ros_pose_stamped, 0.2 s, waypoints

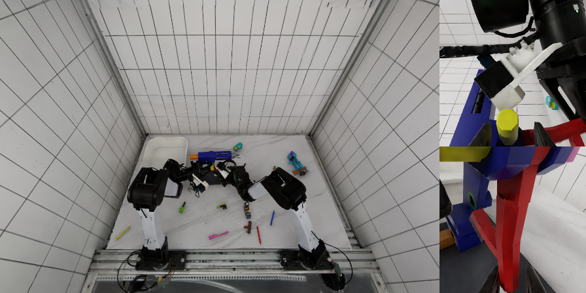R 417 77 58, 63 74 -24, 77 -60 19, 23. L 380 108 148, 35 -94 0, -1 0 -100, 35. Camera -120 61 893, 65 0 -76, 0 -100 0
right_pose: {position: {x: 0.4174, y: 0.0767, z: 0.0584}, orientation: {x: -0.680, y: -0.396, z: -0.583, w: 0.202}}
right_gripper: {position: 0.0229}
left_pose: {position: {x: 0.3799, y: 0.1082, z: 0.1478}, orientation: {x: -0.129, y: 0.695, z: -0.697, w: 0.120}}
left_gripper: {position: 0.0349}

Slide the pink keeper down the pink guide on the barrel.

right_pose: {position: {x: 0.4179, y: 0.0769, z: 0.0576}, orientation: {x: -0.678, y: -0.398, z: -0.583, w: 0.205}}
left_pose: {position: {x: 0.3772, y: 0.1079, z: 0.1512}, orientation: {x: -0.125, y: 0.695, z: -0.697, w: 0.125}}
